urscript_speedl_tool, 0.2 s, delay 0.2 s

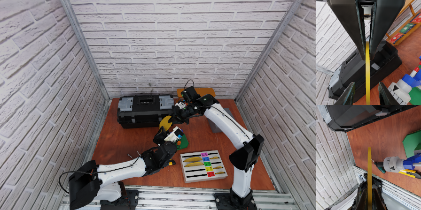R 61 629 423, -68 73 2, 72 67 -17, 4. L 27 652 380, 7 19 98, 70 69 -18, 35. Camera 894, -1 76 65, 100 2 0

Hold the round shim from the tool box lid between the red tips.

speedl(in_tool([0.043, 0.016, -0.020, -0.29, 0.45, -0.36]), a=5) # right
rq_move(255) # right
speedl(in_tool([-0.075, 0.013, -0.035, -0.35, -0.19, -0.59]), a=5) # left
rq_move(153) # left
